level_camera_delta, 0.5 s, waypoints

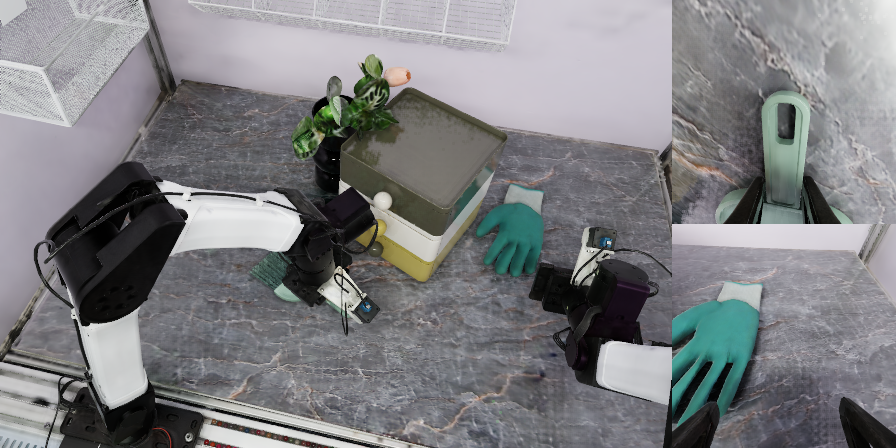R 400 706 411, 22 49 84, 97 -3 -24, 84. L -16 749 400, 10 99 13, -65 17 -74, 23. Camera 765, 1 81 58, 100 -1 0

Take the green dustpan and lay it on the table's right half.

R459398488508445520493 L508474504505498492477
